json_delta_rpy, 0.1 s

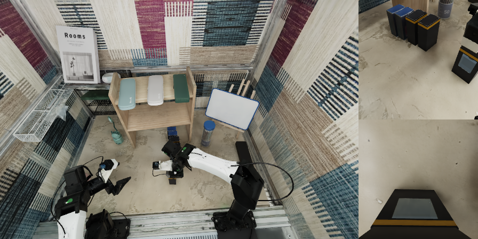R 216 -8 106, 2 30 -95, 100 -3 2, 23. L 195 218 211, 61 -67 -43, -75 -67 -1, 92. Camera -83 -31 900, 64 -4 -77, -6 -100 0

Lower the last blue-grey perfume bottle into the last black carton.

{"right": {"position": {"x": -0.1, "y": -0.1, "z": 0.5}, "grip": 0.19}, "left": {"grip": 1.00}}
